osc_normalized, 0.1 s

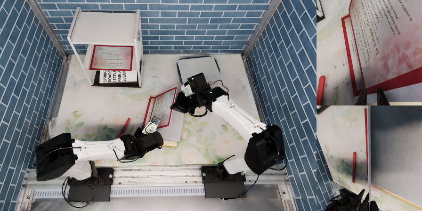R 278 -75 170, 15 64 -76, -18 -74 -65, 2. L 197 34 91, 70 -23 -68, -47 -86 -19, 13. Camera -123 17 963, 46 -3 -89, -2 -100 2

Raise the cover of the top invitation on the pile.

[0.015, 0.041, 0.034, -0.006, -0.013, 0.020, 1.00, -0.057, -0.029, 0.046, 0.076, -0.089, 0.014, 0.46]
